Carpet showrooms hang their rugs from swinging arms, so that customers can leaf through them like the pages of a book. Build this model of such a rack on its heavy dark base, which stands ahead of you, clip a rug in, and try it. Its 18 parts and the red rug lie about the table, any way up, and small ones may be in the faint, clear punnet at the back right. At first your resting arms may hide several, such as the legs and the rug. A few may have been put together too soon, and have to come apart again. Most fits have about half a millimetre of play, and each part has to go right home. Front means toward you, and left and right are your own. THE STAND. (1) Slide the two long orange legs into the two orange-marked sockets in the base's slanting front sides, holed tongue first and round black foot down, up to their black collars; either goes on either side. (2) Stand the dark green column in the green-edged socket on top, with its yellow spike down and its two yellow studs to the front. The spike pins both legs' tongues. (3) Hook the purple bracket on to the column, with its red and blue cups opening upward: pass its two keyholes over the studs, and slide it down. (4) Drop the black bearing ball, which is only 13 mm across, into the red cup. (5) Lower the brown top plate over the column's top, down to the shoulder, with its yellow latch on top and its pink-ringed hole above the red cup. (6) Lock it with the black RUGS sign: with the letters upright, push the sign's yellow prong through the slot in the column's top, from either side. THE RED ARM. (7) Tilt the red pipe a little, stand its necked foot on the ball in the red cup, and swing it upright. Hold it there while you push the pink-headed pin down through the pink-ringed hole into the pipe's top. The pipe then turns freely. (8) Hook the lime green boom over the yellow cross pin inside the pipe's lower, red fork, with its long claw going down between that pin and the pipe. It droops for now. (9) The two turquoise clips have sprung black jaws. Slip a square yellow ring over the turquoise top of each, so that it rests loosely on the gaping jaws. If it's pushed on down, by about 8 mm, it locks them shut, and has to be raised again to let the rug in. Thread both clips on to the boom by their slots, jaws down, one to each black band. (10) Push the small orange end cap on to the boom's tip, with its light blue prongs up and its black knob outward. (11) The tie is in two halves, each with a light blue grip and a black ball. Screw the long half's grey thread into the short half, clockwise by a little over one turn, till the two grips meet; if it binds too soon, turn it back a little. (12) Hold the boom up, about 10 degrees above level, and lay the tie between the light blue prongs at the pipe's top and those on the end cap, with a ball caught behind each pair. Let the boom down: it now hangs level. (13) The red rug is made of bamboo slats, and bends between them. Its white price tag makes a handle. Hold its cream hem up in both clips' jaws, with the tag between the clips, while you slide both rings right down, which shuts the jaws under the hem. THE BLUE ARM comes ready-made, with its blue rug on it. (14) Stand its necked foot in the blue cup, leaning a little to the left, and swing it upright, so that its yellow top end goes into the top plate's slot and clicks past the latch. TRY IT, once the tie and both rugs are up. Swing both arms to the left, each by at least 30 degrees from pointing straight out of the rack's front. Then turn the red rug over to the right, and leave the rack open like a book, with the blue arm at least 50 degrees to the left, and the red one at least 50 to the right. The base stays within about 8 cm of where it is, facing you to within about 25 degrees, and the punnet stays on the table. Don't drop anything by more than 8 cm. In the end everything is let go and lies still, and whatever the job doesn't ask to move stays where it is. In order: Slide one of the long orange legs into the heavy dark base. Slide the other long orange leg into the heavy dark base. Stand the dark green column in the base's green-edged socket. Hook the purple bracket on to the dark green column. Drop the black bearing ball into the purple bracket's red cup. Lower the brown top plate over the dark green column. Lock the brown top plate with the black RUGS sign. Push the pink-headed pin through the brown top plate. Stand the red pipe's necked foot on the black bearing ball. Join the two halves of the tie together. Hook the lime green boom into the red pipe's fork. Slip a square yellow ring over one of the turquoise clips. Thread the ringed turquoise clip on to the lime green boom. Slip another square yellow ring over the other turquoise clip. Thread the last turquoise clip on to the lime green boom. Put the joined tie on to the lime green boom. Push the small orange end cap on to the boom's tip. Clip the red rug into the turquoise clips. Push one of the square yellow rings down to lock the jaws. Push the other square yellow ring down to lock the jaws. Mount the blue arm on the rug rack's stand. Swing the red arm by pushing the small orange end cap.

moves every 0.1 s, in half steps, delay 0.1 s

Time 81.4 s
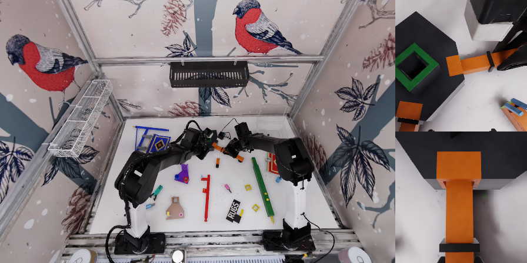C549 R534714395452584528551500586018 L509694388550567555572502431036

R482500511
R483500512
R488500508
R491500505
